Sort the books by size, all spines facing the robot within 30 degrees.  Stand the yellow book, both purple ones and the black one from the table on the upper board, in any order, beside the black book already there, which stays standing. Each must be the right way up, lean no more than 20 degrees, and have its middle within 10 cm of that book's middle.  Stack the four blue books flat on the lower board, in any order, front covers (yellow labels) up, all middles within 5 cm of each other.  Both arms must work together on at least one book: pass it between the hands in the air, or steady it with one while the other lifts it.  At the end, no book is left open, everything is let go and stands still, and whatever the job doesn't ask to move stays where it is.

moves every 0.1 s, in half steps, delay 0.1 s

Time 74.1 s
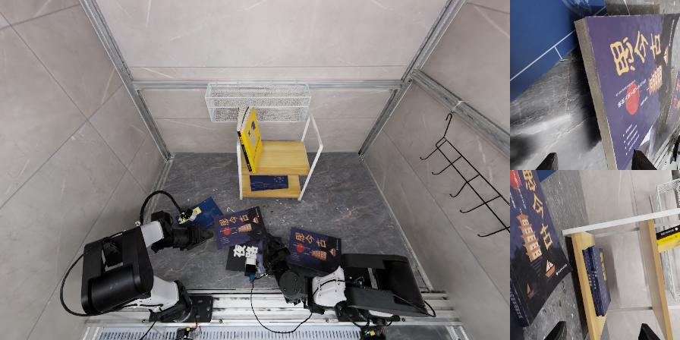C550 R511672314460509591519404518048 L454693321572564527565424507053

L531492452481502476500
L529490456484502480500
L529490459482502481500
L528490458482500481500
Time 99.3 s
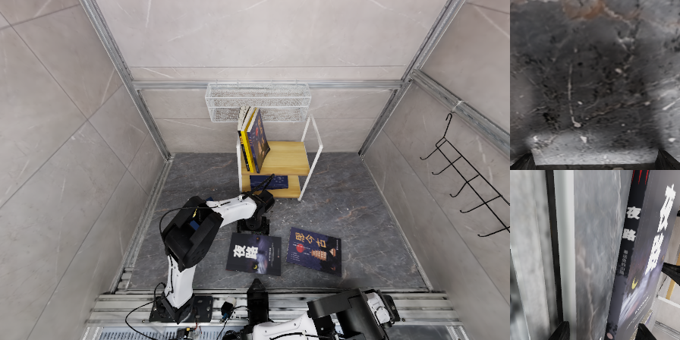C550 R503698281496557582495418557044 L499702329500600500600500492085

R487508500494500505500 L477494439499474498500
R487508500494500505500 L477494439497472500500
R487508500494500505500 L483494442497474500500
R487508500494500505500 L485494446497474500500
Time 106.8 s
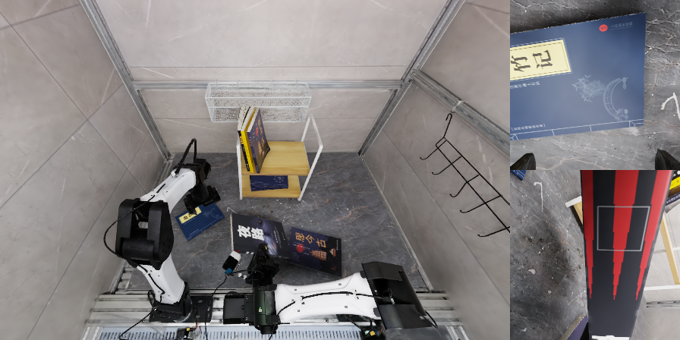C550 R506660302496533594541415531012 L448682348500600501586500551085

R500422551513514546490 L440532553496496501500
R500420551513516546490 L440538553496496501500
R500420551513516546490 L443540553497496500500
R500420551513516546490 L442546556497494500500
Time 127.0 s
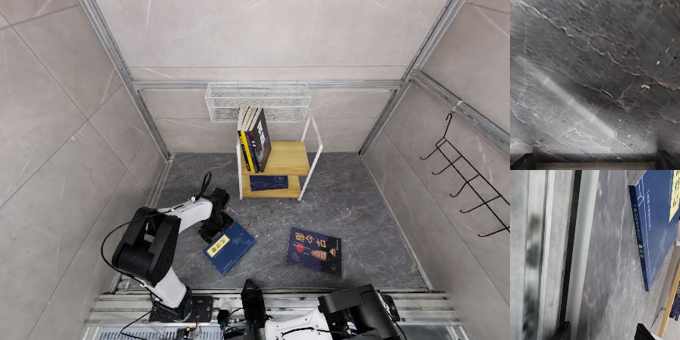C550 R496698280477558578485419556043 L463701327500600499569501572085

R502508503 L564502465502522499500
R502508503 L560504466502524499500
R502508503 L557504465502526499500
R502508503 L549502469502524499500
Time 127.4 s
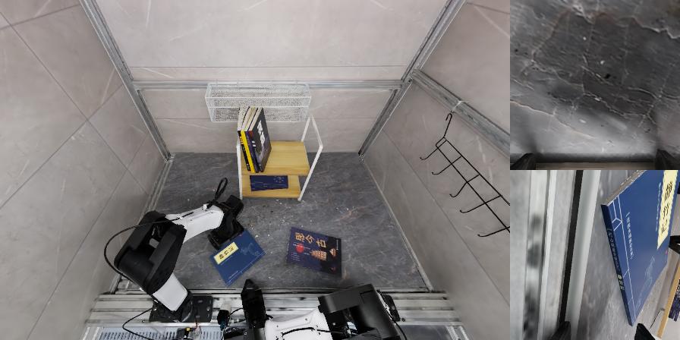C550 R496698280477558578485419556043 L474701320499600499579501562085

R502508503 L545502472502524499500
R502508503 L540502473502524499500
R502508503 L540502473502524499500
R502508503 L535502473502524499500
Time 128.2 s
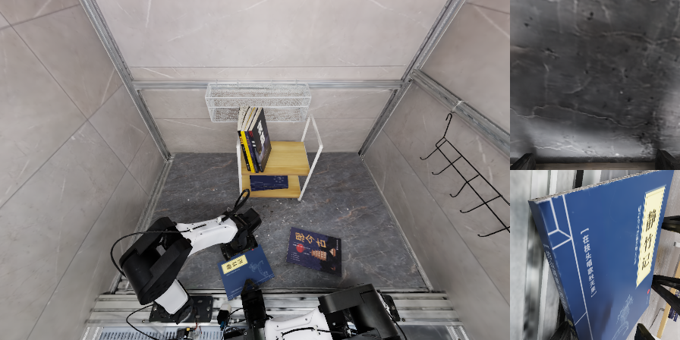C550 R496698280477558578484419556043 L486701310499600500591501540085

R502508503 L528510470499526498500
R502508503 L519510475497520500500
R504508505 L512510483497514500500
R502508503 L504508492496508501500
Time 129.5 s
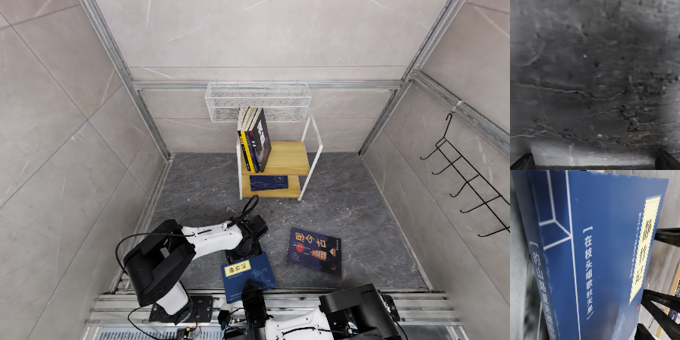C550 R496698280478559578483419556043 L490702306500600501596500529085

R491452502531502514494
R488454501534504514494
R490460500528504513485
R489468499521502511488
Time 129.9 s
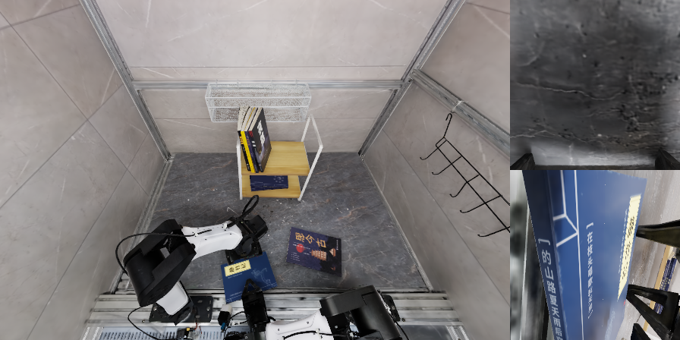C550 R496695281477552582484415550038 L490702306500600501596500528085

R490472500516502510493
R490476497513502510500
R490478497512502509500
R490480497512502509500
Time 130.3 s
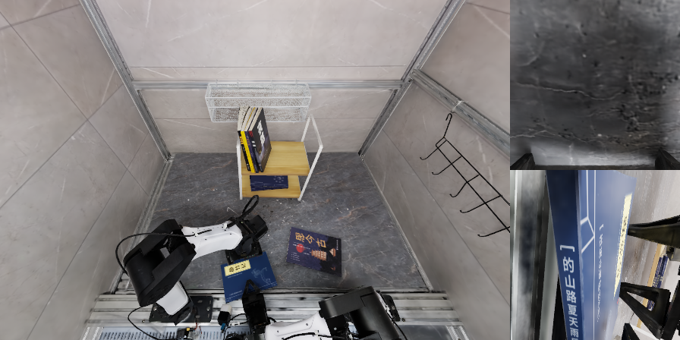C550 R496693281476548585485412545026 L490702306500600501596500528085

R491482495511500507487
R495490494507500505487
R499496496504500502493
hold
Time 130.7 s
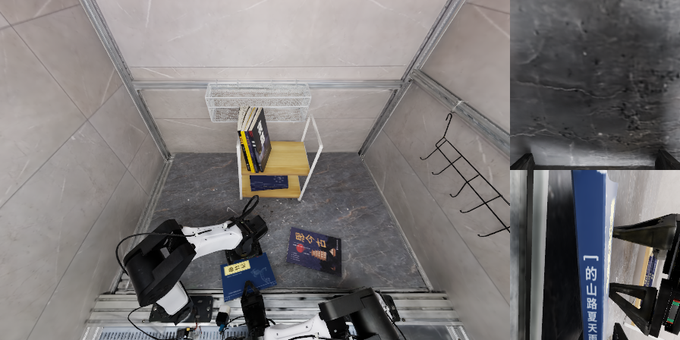C550 R495691281475543587489410542014 L490702306500600500596500528085

hold
hold
R500500500499500498486 L496476514
R500500500499500498486 L491458525
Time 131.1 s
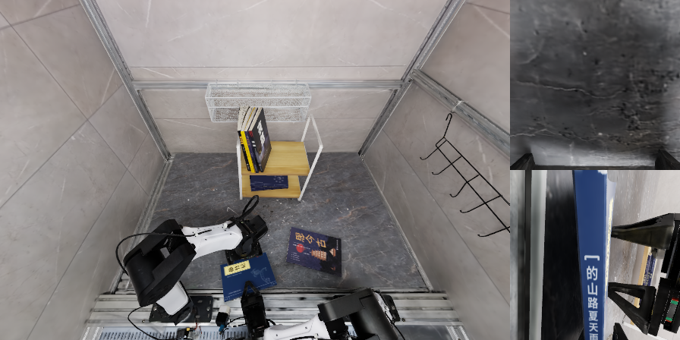C550 R495691281475542587489409541010 L490702306499600500596500528085

R500500500499500498495 L490444533
R500500500499500498495 L494448535
R500484516500500500495 L492434545506502498500
R500464528 L488420553508504497500
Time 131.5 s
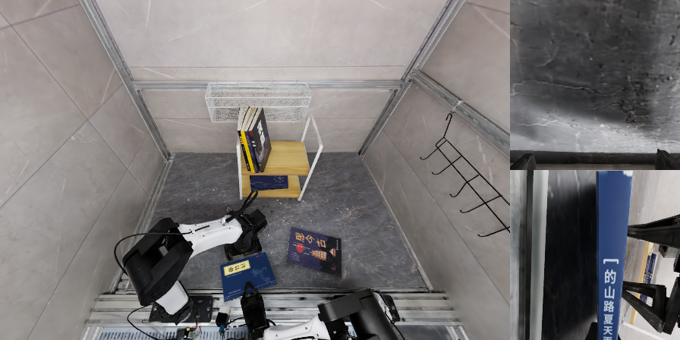C550 R495691281475542587488409541006 L489698307498600496596503529085

R498466527 L491428550509502495500
R501468520 L493448533509504495500
R500474510 L492468516509504498500
R501482504 L496476514509504498500
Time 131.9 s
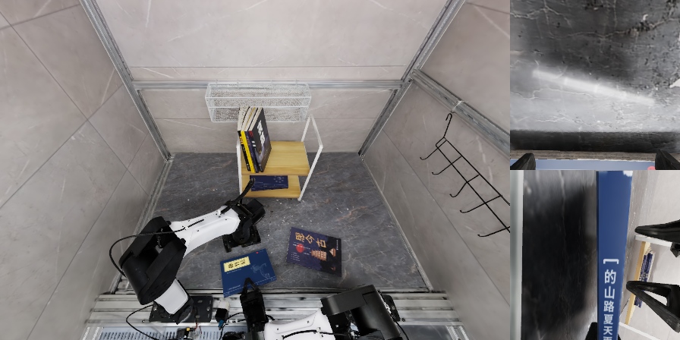C550 R495689283476542588487409540006 L488691312499600496596502529085

R502484506 L499476518510502497500
R502484506 L501476520512502496500
R500484503 L502478519512502496500
R498488501 L502484519510500497500
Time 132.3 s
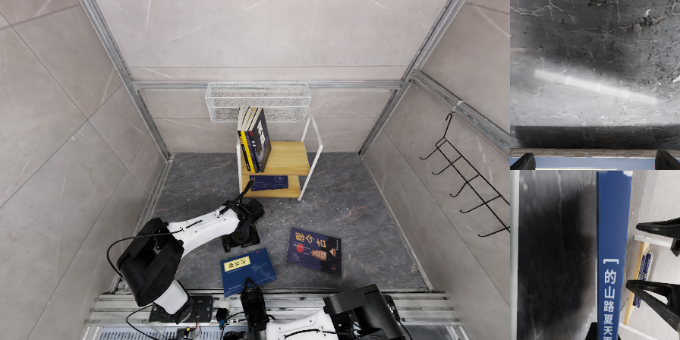C550 R495688283476542587487409540006 L488690312499600497596502528085

R498496501 L500492516507500499500
L499498511
R501504502 L499500506
R501504502 L501500504
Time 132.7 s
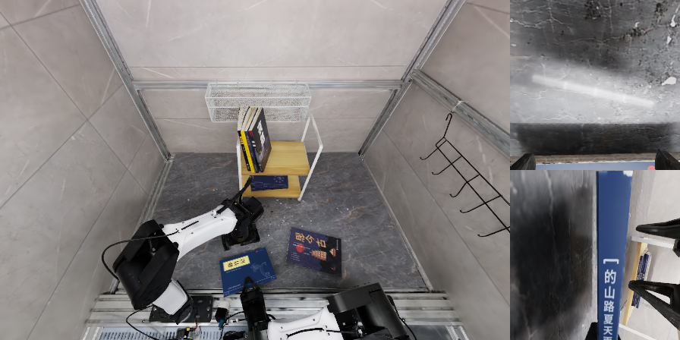C550 R495686284475542587488409540006 L487688313500600500596500528085

R501504502 L502502503
L504502502
hold
hold
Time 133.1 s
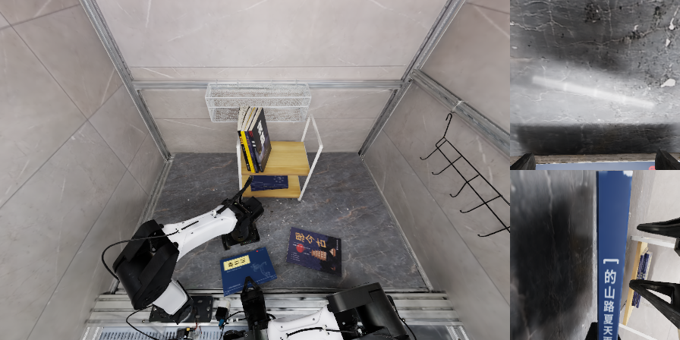C550 R495686284475542587488409540006 L488688314500600500596500528085

hold
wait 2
R511496527 L482488504503506500491
R522490554500504500495 L463476509508514501491
R530480576503506500495 L447462511513520500495
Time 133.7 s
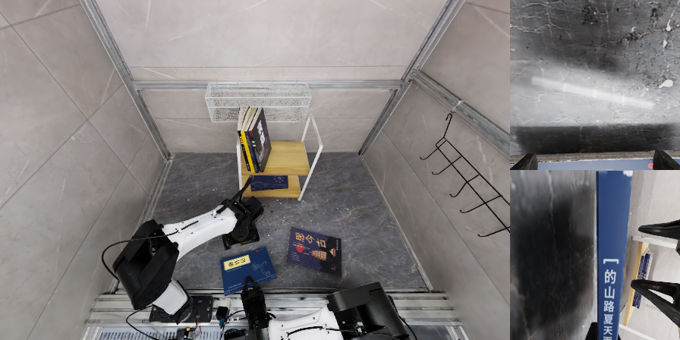C550 R497687286476542587487409540006 L487687315500600501596499527080

R513476558502504503495 L450470504511518501500
R507474553502502506495 L446476497509522505490
R508478555504500505495 L442480495509524508490
R518478568 L435476498511526507494
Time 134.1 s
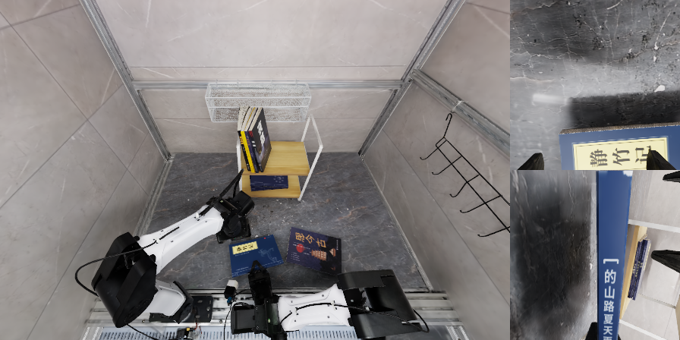C550 R502685297481542589488409540006 L481681318503599510598495519070

R510478558504500505495 L448480498509522505500
R505474558503500508495 L448480498509524505489
R500472558503500508495 L448482498509526508489
R509474569503500508495 L439476500511528507494
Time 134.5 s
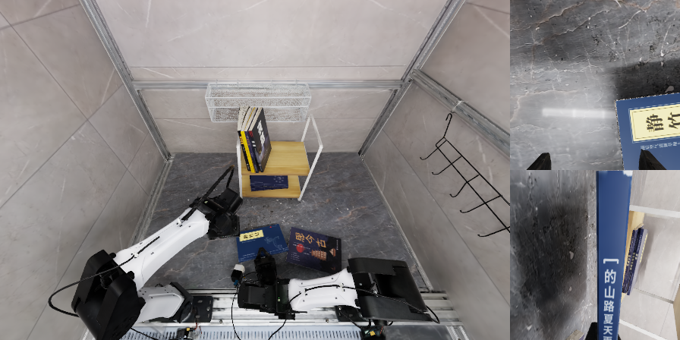C550 R507683308484540590488409539006 L474676320504598518599494509060

R505476558503500508495 L452480497508524507500
R502474557503498508495 L452482497509526505491
R499472560505496509495 L452482497509528505491
R503470572505498509495 L444476501511528504495
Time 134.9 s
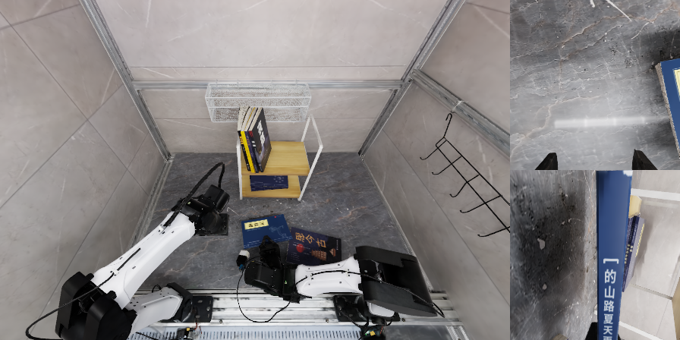C550 R512681318487540591489408538006 L467671321504597524600495501054

R502472560505498509495 L460482498508524504500
R496468559506498511495 L466482499507528502500
R496468562507496509495 L466480499508530501500
R500464574507496509495 L457472503512532499500
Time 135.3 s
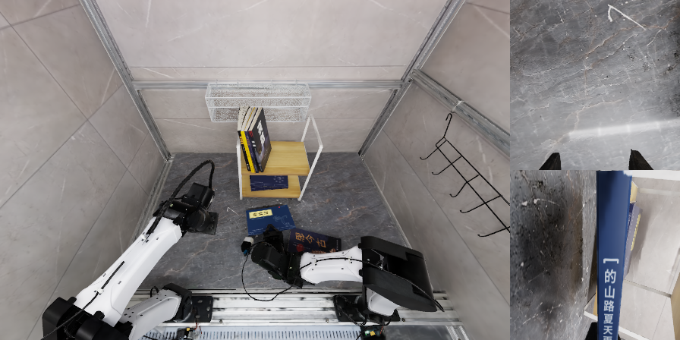C550 R516679329489538592489408537006 L457666323504595530600499491049

R498468562506498511495 L471474502510528497500
R496466562507496512495 L477472506513530497500
R491464566507496512495 L476466509515534496500
R491460579510496513495 L467456513518534496500
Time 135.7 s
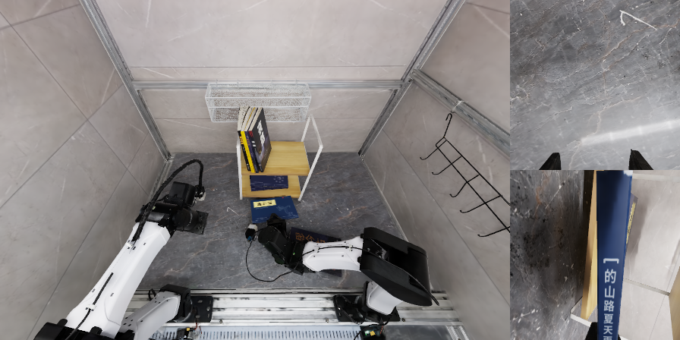C550 R520677340492537592490407537006 L449663323505594534598501482049

R488464568510496513495 L479460512516530495500
R477462571510494513495 L499474508512526496500
R471468576510494513495 L515490503506520495500
R473470588510494513495 L517494502503514495500
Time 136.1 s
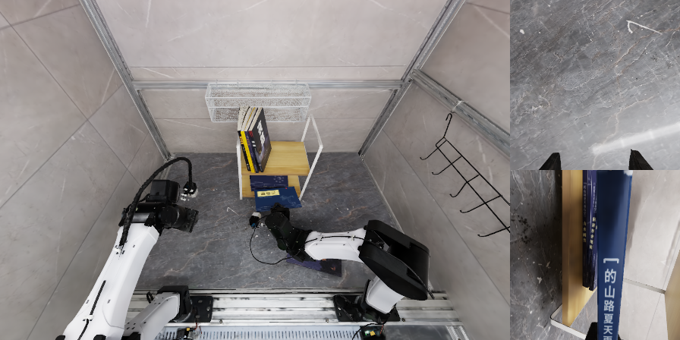C550 R524674350494535593492407535006 L443658325508592539597503474049

R476474570509496511495 L515494503504510492500
R471482569509494511495 L514494504504508492500
R463488575507492509495 L515494503504506492500
R458492576506492511495 L511494504503504495500
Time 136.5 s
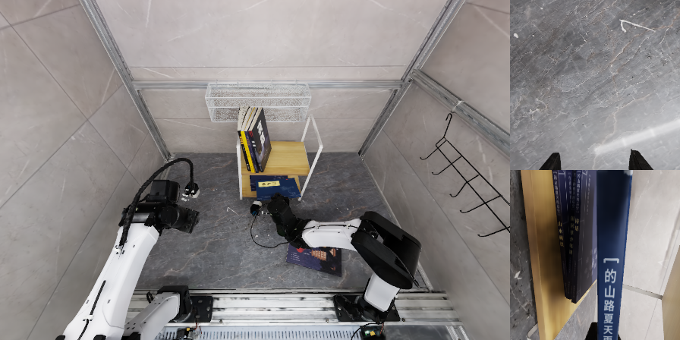C550 R525672361496534594494406533006 L444658324510592539595502470049

R466494586506492511495 L507494505
R467492584507492509495 L504494505
R464492580507492509495 L502496503
R467492554507492509495 L501496504
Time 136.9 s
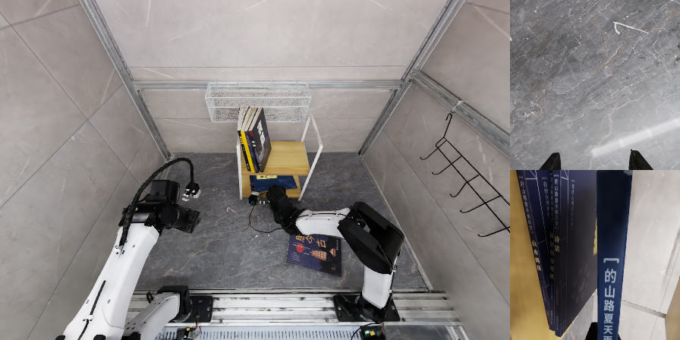C550 R522673374495534594494406534006 L446658324513591539595500468049

R466496544506492508495 L500496503
R467500539506492508495
R468504543506492508495
R474504535506494508495
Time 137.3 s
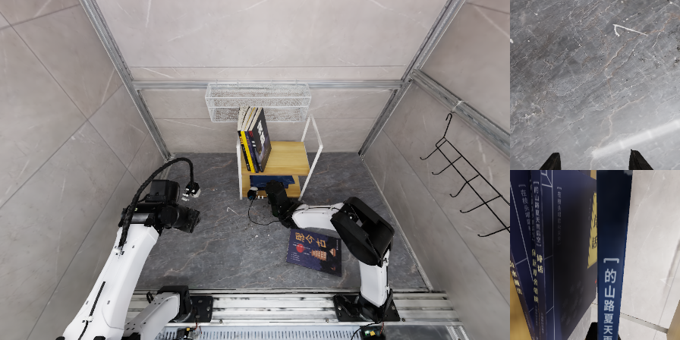C550 R521674379494534594494406533006 L446657325513591540595500468049

R476502531507494509495
R474498528509494511495
R472496530509494511495
R474496531509494511495
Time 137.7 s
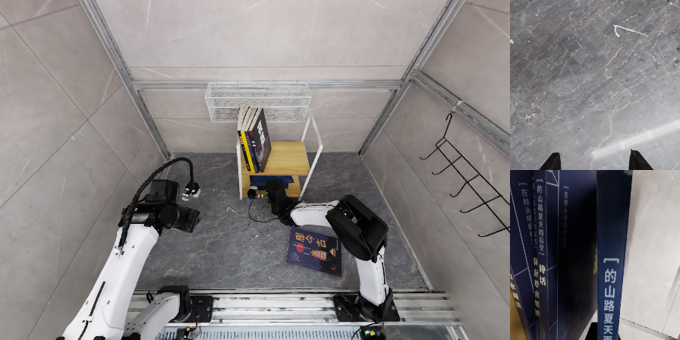C550 R521677383494535594493406534006 L446657325513591540595500468049

R475498530507494509495
R475500527507494509495
R476500521506494508495
R477498516506494508495
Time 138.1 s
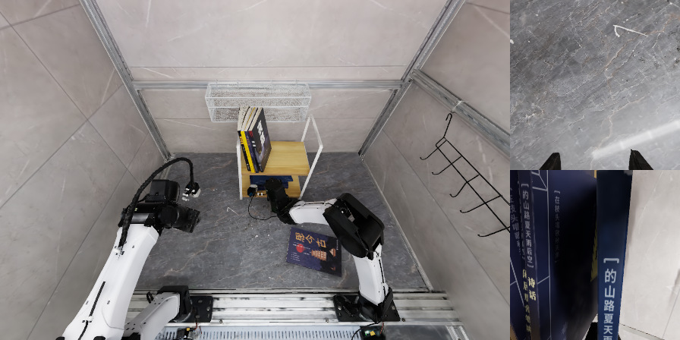C550 R520678386493534594494406533006 L446657325513591540595500468049

R478498515506496508495
R480498513506496508495
R480498513506496508495
R480498513505496506495
R483496511505496506495
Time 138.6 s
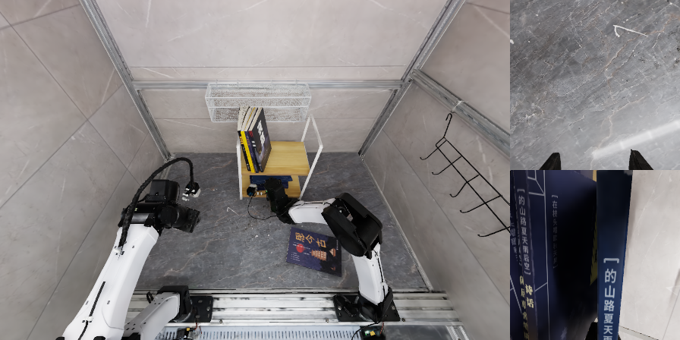C550 R519678386493533594495406533006 L446657325513591540595500468049

R488494507504496505495
R492494503
R496492501
R498494501
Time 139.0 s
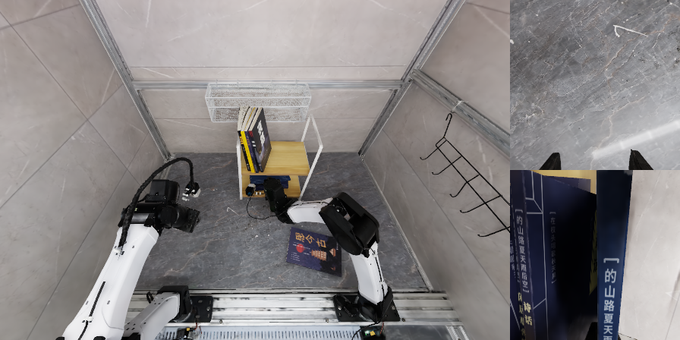C550 R518678387490532594496405531006 L446657325513591540595500468049

R500496500
R500498500
hold
hold
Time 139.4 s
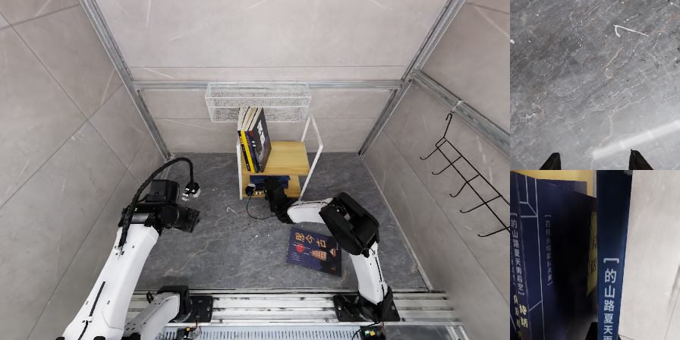C550 R517678387490531595496405531006 L446657325513591540595501468049

hold
R500502503500500500517
R499504506498500501517
R500510510486500498522
R501520512472500497509
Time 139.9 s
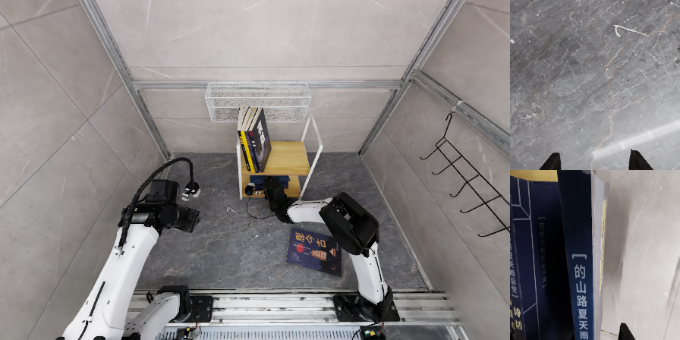C550 R517677388490530595497405530023 L446657325513591540595501468049

R504532512457502493511
R507546505445500492507
R512556473451500490505
R517556444461500493500
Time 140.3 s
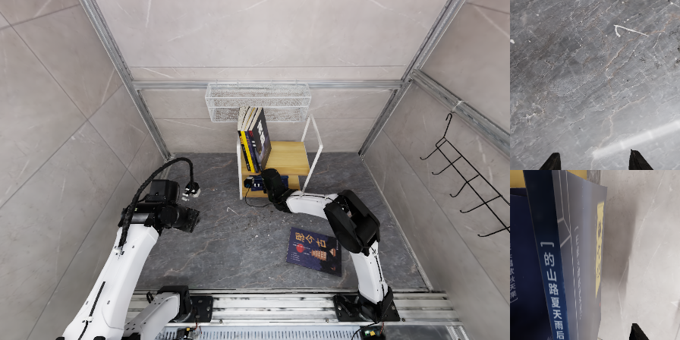C550 R516675393490542590497409542036 L446657325513591540595501468049

R520550418472500494500
R521534404481502495500
R515508399486500498500
R513496398490498500500
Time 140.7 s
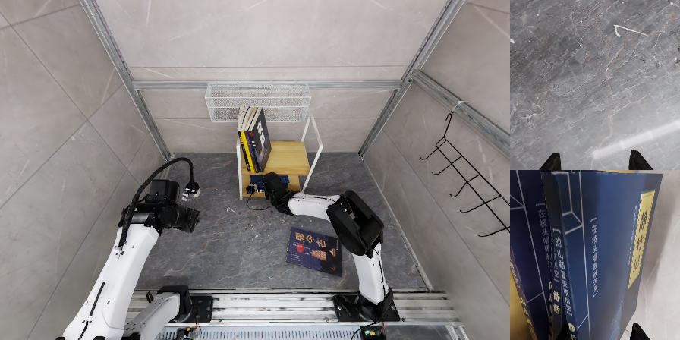C550 R519682384491552585495415552037 L446657325513591540595501468049

R539496408483500501508
R564498416477500500508
R576498425472498500505
R582506423468496498507
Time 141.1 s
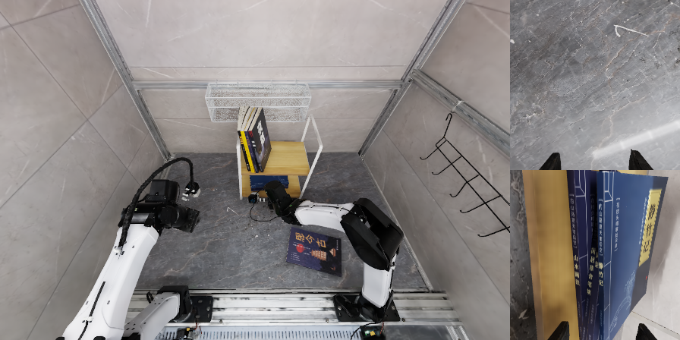C550 R522680372489556582495417556045 L446657325513591540595501468049

R589516422465496497507
R590526417462496494500
R565532431468496495500
R564532429467496493506
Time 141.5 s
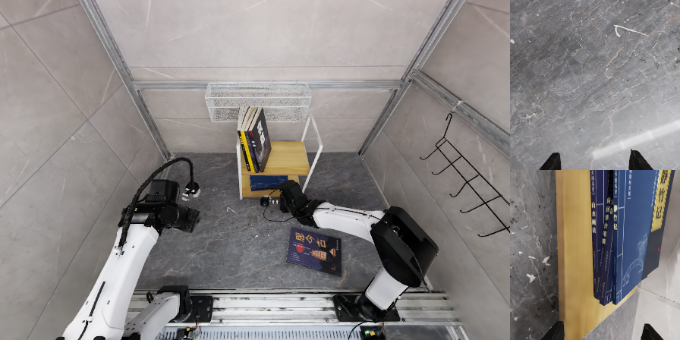C550 R534677365487564576496423564052 L446657325513591540595501468049

R570536424467496493506
R588536415463496491500
R571528429468496492500
R568528428468496492506
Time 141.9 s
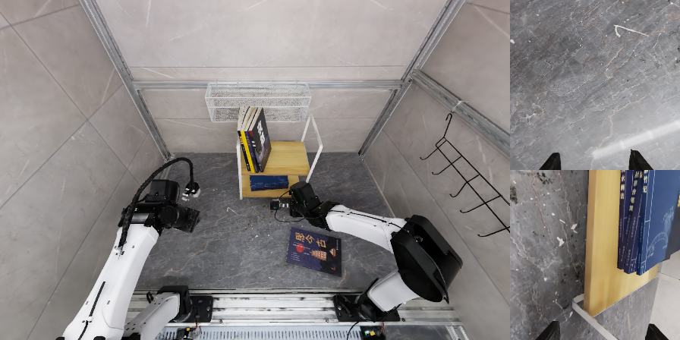C550 R543678359487571570496429571057 L446657325513591540595501468049

R570536421467496490506
R585542407463496489500
R568536421467496490500
R566536419467496490506
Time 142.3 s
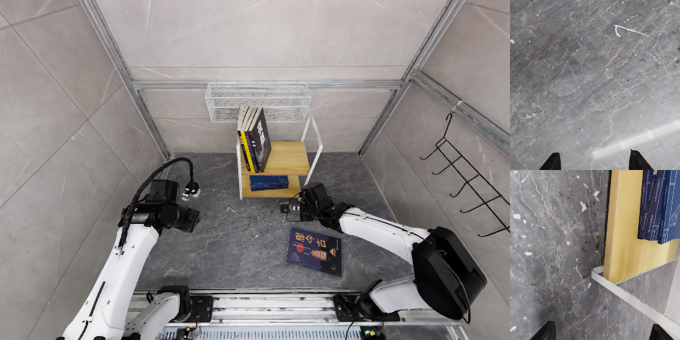C550 R553678353488576564496435576063 L446657325513591540595501468049

R570540414464496490506
R584544403461498490500
R567538417465498492500
R563538415465498492507
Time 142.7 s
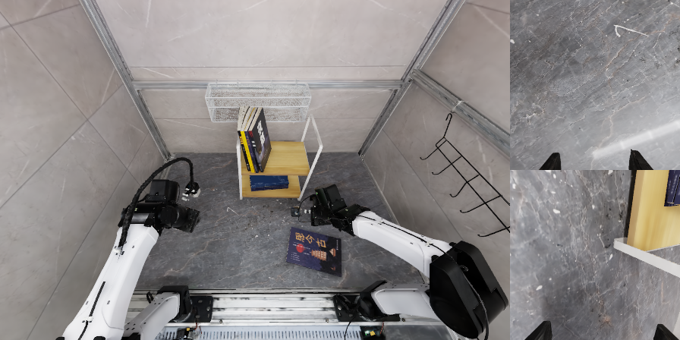C550 R563678348490581558496442581068 L446657325513591540595501468049

R565542408461498493507
R578546395458500492500
R562540408464500493500
R557542404461500493500
